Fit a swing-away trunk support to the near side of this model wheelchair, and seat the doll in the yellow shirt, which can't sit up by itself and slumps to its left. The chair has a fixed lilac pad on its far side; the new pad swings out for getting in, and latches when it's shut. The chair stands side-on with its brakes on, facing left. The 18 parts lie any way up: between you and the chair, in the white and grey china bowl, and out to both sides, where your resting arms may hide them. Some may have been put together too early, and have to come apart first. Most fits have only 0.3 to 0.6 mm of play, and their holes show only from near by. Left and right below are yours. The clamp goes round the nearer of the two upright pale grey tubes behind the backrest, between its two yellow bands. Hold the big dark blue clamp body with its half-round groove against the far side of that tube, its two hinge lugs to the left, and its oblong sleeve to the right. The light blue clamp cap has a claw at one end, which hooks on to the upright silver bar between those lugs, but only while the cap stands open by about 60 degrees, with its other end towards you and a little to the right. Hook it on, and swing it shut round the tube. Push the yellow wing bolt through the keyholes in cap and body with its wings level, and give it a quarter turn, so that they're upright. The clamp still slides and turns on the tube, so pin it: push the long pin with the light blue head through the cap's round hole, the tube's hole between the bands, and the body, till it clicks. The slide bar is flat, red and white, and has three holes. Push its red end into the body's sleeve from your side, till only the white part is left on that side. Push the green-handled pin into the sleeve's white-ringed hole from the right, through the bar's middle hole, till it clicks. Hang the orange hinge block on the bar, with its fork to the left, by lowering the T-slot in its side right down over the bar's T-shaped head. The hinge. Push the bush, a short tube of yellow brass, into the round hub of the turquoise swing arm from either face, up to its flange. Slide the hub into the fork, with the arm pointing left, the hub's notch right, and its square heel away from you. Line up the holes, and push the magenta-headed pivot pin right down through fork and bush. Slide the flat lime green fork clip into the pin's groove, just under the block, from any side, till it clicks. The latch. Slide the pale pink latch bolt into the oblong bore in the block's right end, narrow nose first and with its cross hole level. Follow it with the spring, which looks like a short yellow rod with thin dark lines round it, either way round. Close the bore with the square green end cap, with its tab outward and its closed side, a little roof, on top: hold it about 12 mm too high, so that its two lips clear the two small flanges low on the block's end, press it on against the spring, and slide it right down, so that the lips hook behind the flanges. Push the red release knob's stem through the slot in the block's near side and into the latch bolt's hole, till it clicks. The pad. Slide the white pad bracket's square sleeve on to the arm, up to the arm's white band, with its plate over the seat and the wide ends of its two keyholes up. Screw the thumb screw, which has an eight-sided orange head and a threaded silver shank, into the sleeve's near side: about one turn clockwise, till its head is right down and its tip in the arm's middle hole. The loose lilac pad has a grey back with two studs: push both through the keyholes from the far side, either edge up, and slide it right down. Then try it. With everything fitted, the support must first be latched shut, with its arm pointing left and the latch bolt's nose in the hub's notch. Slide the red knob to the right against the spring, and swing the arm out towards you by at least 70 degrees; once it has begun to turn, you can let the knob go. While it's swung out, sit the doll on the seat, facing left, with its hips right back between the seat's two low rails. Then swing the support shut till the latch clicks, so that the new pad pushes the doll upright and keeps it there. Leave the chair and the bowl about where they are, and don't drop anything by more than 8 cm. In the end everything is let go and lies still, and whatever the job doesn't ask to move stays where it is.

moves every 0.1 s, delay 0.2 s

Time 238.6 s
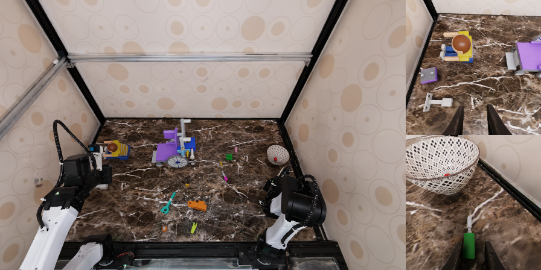C551 R597718362543551575586501449027 L405670352496565576600500506028

R497502502499497499500
R497503501499497499500
R497503501498497499500
R497503501
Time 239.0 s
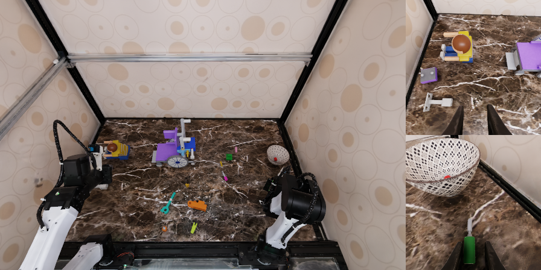C551 R597718362543550575586502450027 L405670352496565576600500506028

R498502501
R499502500
R499502500
R499502499
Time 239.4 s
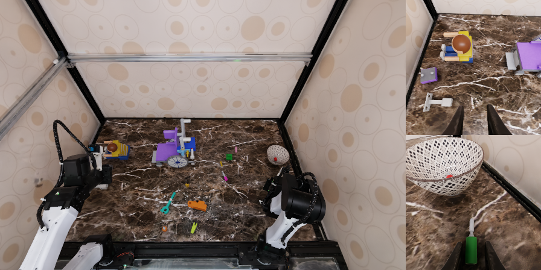C551 R596718363542550576587500452027 L405670352496565576600500506028

R499502499
R500502499
R500502499
R500502499
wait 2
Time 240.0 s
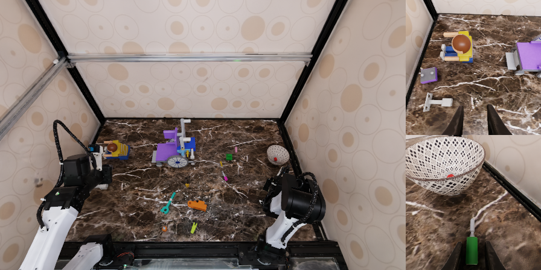C551 R596718363542550576588500452027 L405670352496565576600500506028

hold
R500500500500500500495
R500500500501500500495
R500500500501500500490
R500499500501500500490
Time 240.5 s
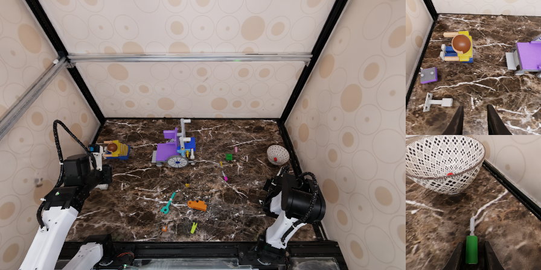C551 R596719362542551575588500452023 L405670352496565576600500506028

R500499500501500500490
R500499499500501500493
R500499499500500500494
R501499499500501500494
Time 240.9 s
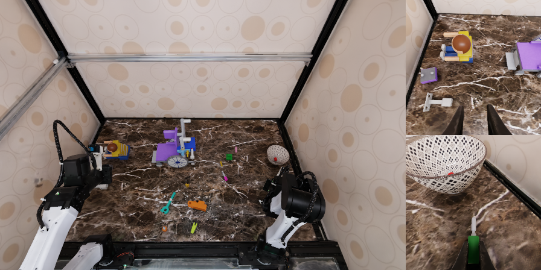C551 R596719363541551576588500452012 L405670352496565576600500506028

R501499499500501500495
R500499500500500500505
hold
hold
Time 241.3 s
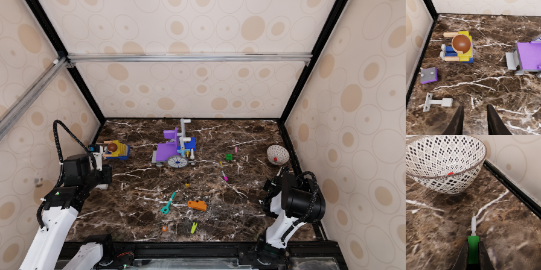C551 R596719363541551576588500452012 L405670352496565576600500506028

hold
hold
R500492500 L506502510501499500500
R500484500 L512505519501497500500
R488472509502491498500 L526507532504495499500
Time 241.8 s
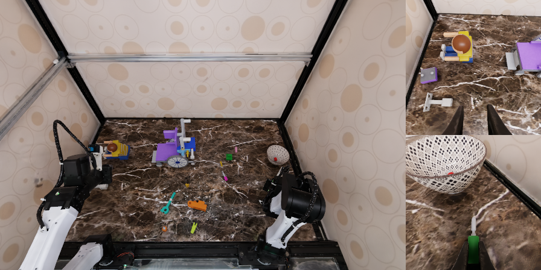C551 R596719363541551576588500452012 L405670352496565576600499506028

R476467518502481495500 L534510541506492499500
R455471529503466490500 L547509543511488497500
R437477535503454486500 L554508543515485496500
R425482534505447482500 L562504535520484494500
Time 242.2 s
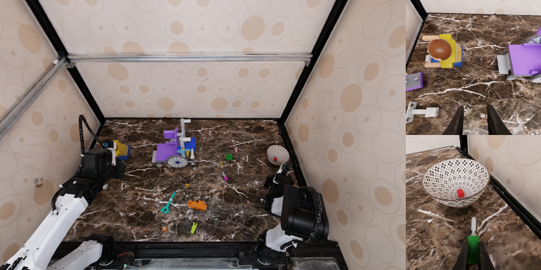C551 R592707366534544583593498462012 L419676362497566575600499505028

R420479532509444479500 L564504529522482492500
R419478531512443477500 L566502518524483489500
R418476530515443475500 L566501511525483487500
R419476530516442474500 L567498503526484484500
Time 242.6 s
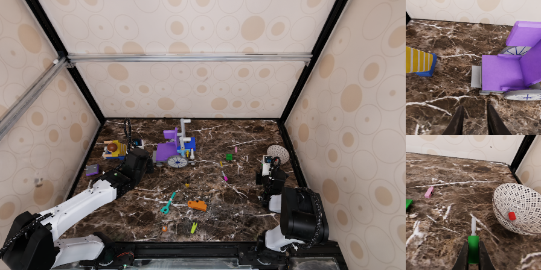C551 R571704375496540592598483512012 L445682370495556583599495510028

R418479527516442474500 L569496498526485482500
R419484523515442475500 L566496493525486481500
R419491517512442476500 L563497490524486481500
R420493508511443479500 L553501490521487483500
